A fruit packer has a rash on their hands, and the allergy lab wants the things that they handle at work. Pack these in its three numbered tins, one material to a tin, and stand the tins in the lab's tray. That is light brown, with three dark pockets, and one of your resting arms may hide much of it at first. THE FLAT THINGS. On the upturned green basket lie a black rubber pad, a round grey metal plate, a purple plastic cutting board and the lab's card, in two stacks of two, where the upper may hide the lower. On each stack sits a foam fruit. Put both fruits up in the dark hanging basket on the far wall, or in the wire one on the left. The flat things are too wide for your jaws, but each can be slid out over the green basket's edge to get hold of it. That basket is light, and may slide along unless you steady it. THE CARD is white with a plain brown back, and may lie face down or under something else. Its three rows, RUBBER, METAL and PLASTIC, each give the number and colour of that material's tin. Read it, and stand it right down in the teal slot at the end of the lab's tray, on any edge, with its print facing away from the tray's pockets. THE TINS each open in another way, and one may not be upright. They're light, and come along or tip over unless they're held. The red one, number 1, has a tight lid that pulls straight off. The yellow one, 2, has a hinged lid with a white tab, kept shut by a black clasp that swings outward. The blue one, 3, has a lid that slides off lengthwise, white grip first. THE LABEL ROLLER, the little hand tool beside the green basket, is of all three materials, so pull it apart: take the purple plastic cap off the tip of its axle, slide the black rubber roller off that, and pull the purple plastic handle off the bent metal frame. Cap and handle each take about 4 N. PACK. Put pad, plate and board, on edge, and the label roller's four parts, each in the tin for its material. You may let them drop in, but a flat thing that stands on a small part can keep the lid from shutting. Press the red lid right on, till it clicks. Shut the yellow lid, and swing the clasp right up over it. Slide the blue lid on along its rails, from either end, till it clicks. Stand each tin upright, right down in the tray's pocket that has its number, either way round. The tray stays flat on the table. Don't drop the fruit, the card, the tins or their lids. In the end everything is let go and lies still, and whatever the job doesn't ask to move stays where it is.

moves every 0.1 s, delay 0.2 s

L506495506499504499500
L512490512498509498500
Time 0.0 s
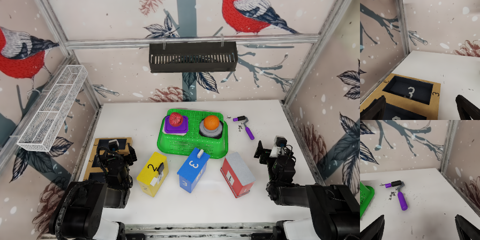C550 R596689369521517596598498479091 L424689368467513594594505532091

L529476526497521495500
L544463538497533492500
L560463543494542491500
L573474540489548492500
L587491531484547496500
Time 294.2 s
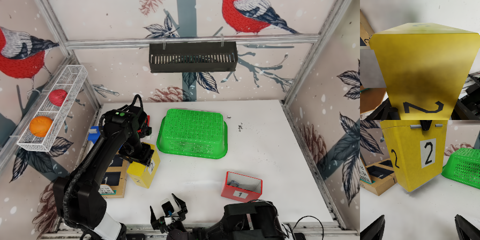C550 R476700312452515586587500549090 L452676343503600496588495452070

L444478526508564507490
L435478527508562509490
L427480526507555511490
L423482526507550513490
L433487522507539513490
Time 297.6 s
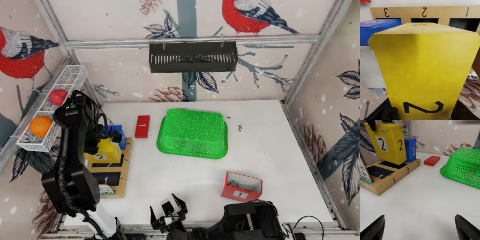C550 R476700312452515586587500549090 L405676361482598512501513401070

L501512497
L501512496
L502510496
L502509495
L502507493
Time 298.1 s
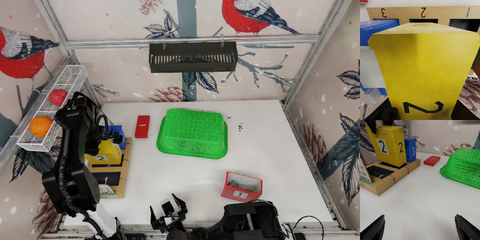C550 R476700312452515586587500549090 L405678361482598512501512401070

L502507492
L503507492
L504507493
L505507495
L506508496
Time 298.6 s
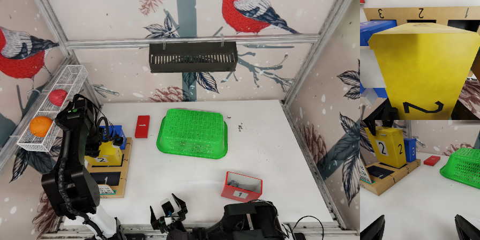C550 R476700312452515586587500549090 L406679359482598512501512401070

L506509498498500499490
L505510498
L502511499497499498490
L500513501496498497490
L499515503494498496490
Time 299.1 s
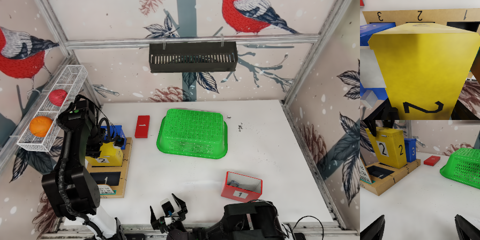C550 R476700312452515586587500549090 L407680360482598512499512401070

L498518505493499496490
L498519505493499495490
L497519503493499494490
L498519502494499495490
L499518501494500496490
L501517501495500497490
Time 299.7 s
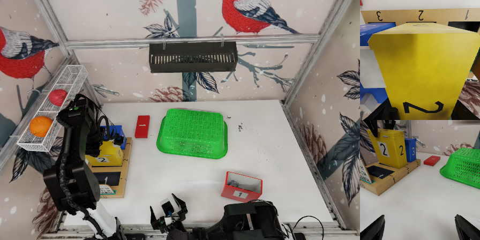C550 R476700312452515586587500549090 L406681361485599508500508400070

L501514501496499497490
L501511500497499497490
L501511500497499498490
L501510500498500498490
L502507500
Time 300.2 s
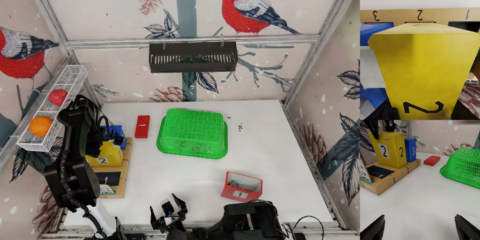C550 R476700312452515586587500549090 L405684362486599506500506400070

L502504499
L502504498
L502504498
L502504498
L502503498
L502502499
L502501499
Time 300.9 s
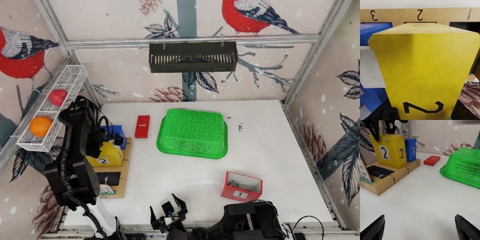C550 R476700312452515586587500549090 L405685362486599505501505400070

L502500500
L502500500
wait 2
L500502501498500498490
L498505502497500497490
L497506504496500497490
L497505505496500496490
L497503504496500497490
L497504504496500497490
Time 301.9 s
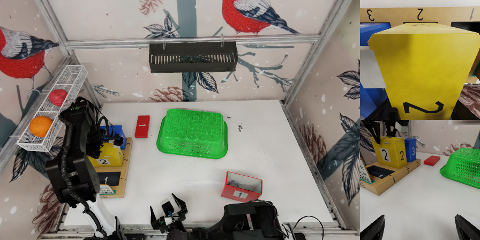C550 R476700312452515586587500549090 L404688363488599502501503400070

L498503503497500498490
L499502502
L499501501499500499514
L499501501499500499511
L499501501499500499510
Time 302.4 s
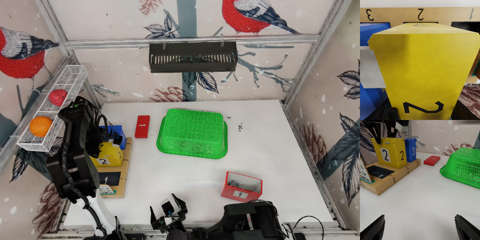C550 R476700312452515586587500549090 L404688364491600500501500400070

L496502499
L495502497497500502500
L496503496497500502500
L497490496499500503500
L498477496502500503500
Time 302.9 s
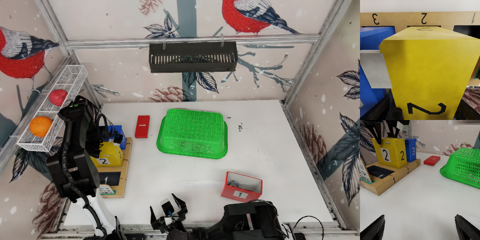C550 R476700312452515586587500549090 L405689365493600501501501400081

L502463496504500503500
L507454495505500502500
L530455487503502499500
L551460481501503495500
L575471473498504492500
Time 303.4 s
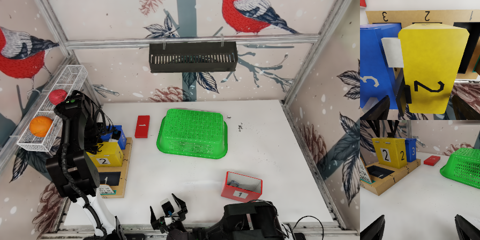C550 R476700312452515586587500549090 L404680366491600504501504400081

L587478471498504489500
L590486469498502488500
L589493466497500487500
L588497468497499487500
L587499470497499487500
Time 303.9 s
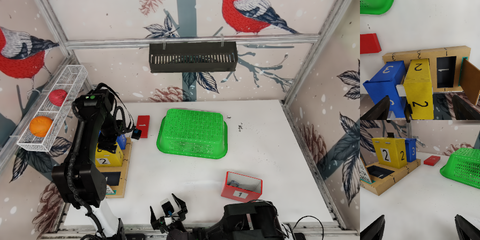C550 R476700312452515586587500549090 L437671358502600504488504401081

L586500472498498488505
L586500473498498488505
L586500476499497487500
L586500477499497487500
L586503478499497487500
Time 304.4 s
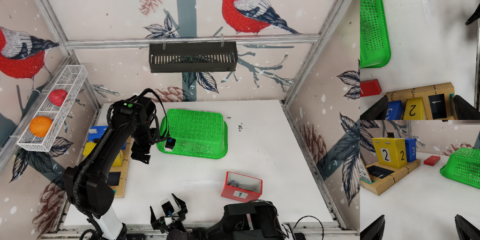C550 R476700312452515586587500549090 L469672348513599499481501402085

L587505480498497487500
L589508483498498487500
L590506485498498486500
L592505485499498485506
L592504484499499485506
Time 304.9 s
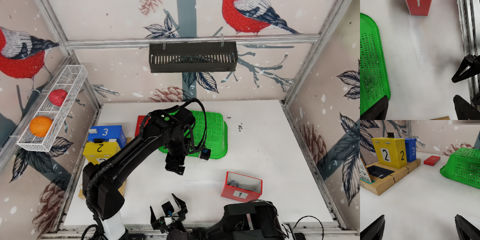C550 R476700312452515586587500549090 L505675337525597494476501403085

L592506484499499485500
L592507484499500485500
L582510486499499486500
L574511487499500486500
L555511491499499488500
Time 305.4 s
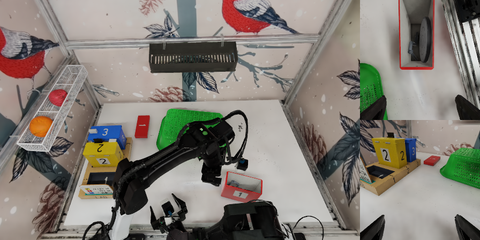C550 R476700312452515586587500549090 L539681328537593491471502404090

L542509495499499490500
L527503498500498492500
L519497500500498493500
L514494499500499494500
L512494498500500495500
